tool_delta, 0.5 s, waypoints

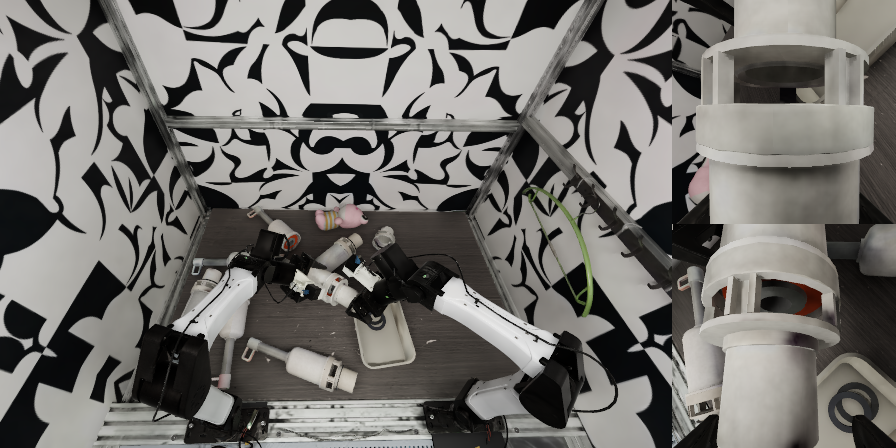R 86 705 336, -52 84 16, 58 20 79, 80. L -28 720 406, 78 60 18, -35 66 -67, 72. Camera 900, 3 76 65, 100 -4 0

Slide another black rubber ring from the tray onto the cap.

R446531492484487520501 L505486447509516480485
